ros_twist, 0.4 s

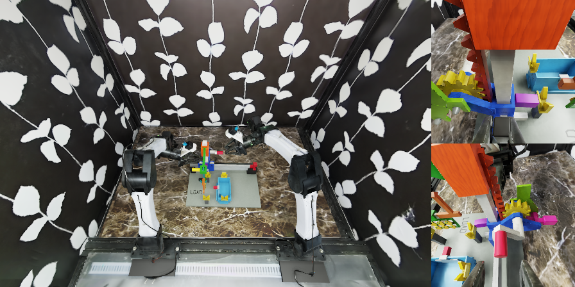R 411 -1 182, -7 87 -49, 99 -1 -15, 33. L 384 153 130, 1 -92 -40, -100 0 -1, 14. Camera -124 59 883, 63 0 -77, 1 -100 1

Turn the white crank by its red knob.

right_twist: {linear: {x: -0.005, y: -0.021, z: 0.001}, angular: {x: -0.02, y: -0.05, z: 0.00}}
right_gripper: {position: 0.034}
left_twist: {linear: {x: 0.005, y: -0.011, z: 0.000}, angular: {x: 0.00, y: 0.00, z: 0.00}}
left_gripper: {position: 0.012}
